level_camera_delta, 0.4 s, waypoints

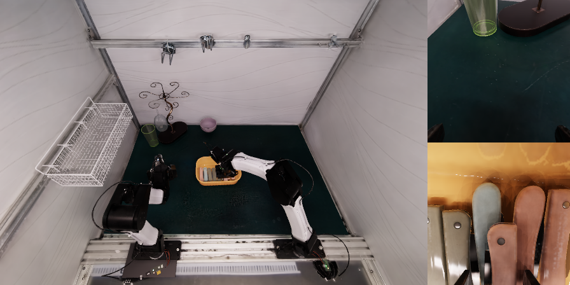R 61 851 479, -4 96 26, 99 0 12, 44. L -277 812 496, -28 45 85, 95 4 30, 94. Camera 879, 0 77 64, 100 0 0

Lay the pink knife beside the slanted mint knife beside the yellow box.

R502509498498500499495 L500500500
